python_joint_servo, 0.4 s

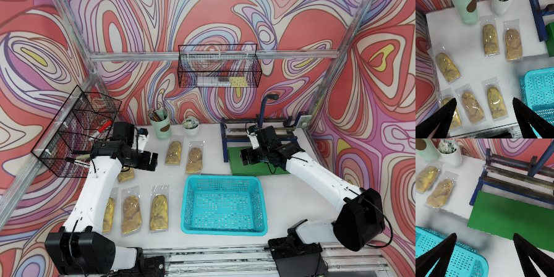R joints 20 75 61 -36 5 6, 342 -198 192, 63 13 -77, 19 -98 0, 92. L joints -8 80 83 -65 5 10, 327 248 240, 44 -14 -89, -30 -95 0, 92. Camera -142 52 880, 65 -8 -75, -13 -99 -1
right.servo_j([0.357, 1.307, 1.063, -0.636, 0.089, 0.108])
right.gripper.move(0.092)
left.servo_j([-0.132, 1.404, 1.444, -1.127, 0.085, 0.174])
left.gripper.move(0.092)

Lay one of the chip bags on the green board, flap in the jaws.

right.servo_j([0.457, 1.520, 1.219, -0.635, 0.187, 0.248])
left.servo_j([-0.229, 1.291, 1.193, -1.029, -0.003, 0.013])
